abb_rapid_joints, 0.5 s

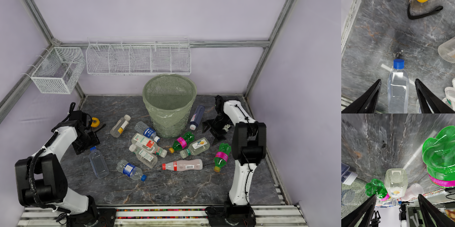R joints 0 118 96 -80 -19 61, 350 -245 87, -18 33 -93, -89 -45 2, 85. L joints 10 88 62 -52 -6 -22, 301 367 91, 18 12 -98, 53 -85 -1, 64. Camera -121 -40 885, 62 0 -78, -1 -100 0
T_ROB_R: MoveAbsJ [-0.1,118.2,96.4,-79.7,-19.2,61.2], vmax, fine, tool0;
T_ROB_R: g_MoveTo 85.4;
T_ROB_L: MoveAbsJ [9.6,88.5,61.9,-51.9,-6.0,-22.2], vmax, fine, tool0;
T_ROB_L: g_MoveTo 63.8;

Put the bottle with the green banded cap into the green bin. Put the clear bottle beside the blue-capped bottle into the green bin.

T_ROB_R: MoveAbsJ [1.4,119.5,91.5,-72.8,-19.5,62.6], vmax, fine, tool0;
T_ROB_R: g_MoveTo 86.0;
T_ROB_L: MoveAbsJ [10.7,92.4,57.6,-42.9,-5.8,-20.1], vmax, fine, tool0;
T_ROB_L: g_MoveTo 63.1;
